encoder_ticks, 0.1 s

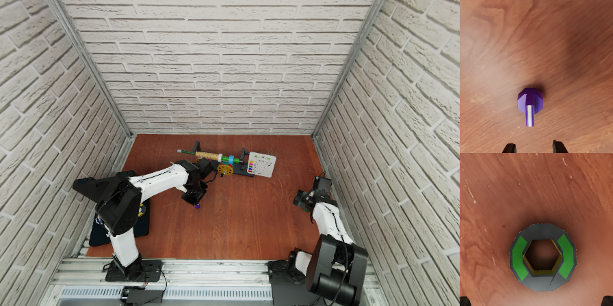R joints -20 68 34 -27 4 8, 252 -408 72, 41 -23 -88, -49 -87 0, 92. L joints -38 108 77 -58 0 -97, 270 89 65, 1 -1 -100, 86 -52 1, 26. Camera -112 -58 881, 63 0 -78, 1 -100 0
1822,2825,2430,1743,2091,2138,92,1617,3277,2921,1388,2047,943,26

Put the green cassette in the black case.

1822,2825,2430,1743,2091,2138,93,1626,3286,2885,1438,2042,947,26
